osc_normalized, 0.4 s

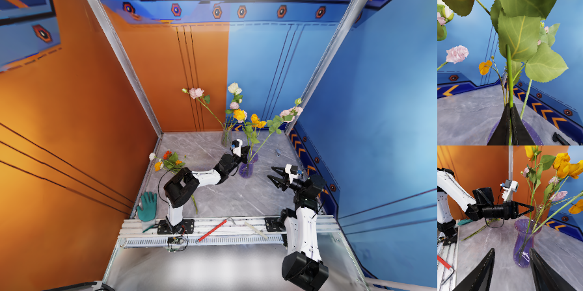R 198 -219 252, 57 82 -1, 82 -57 1, 55. L 355 -119 270, 67 -73 17, -74 -61 30, 4. Camera -133 59 878, 64 -1 -77, -2 -100 -1

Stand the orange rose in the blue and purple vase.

[0.000, 0.000, 0.000, 0.000, 0.000, 0.000, -0.19, 0.001, 0.001, 0.006, -0.001, 0.003, 0.004, 0.04]
